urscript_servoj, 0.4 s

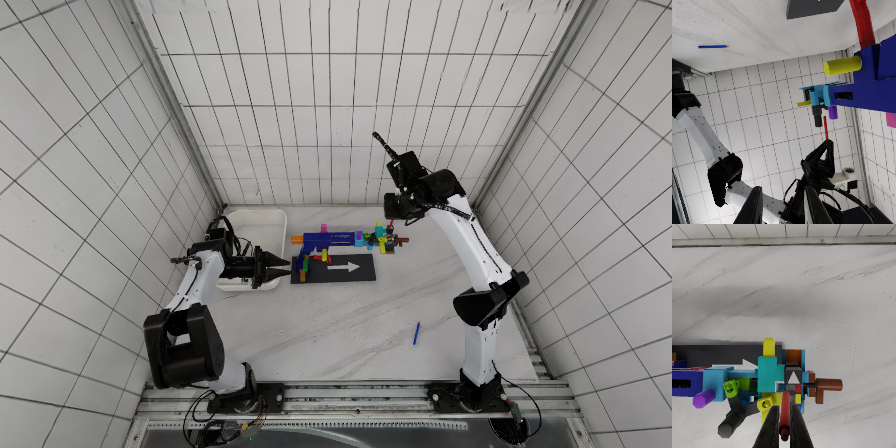R joints 28 116 140 -83 11 25, 418 -113 316, 53 7 -84, 3 -100 -6, 6. L joints 12 86 65 -65 70 -83, 282 200 231, 18 -93 -33, 97 13 18, 21. Camera -120 61 893, 65 0 -76, 0 -100 0
servoj([0.4860, 2.0281, 2.4463, -1.4513, 0.1935, 0.4400]) # right
rq_move(240) # right
servoj([0.2141, 1.4950, 1.1309, -1.1376, 1.2260, -1.4485]) # left
rq_move(197) # left

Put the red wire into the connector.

servoj([0.5060, 1.9789, 2.2631, -1.3315, 0.2097, 0.4530]) # right
rq_move(255) # right
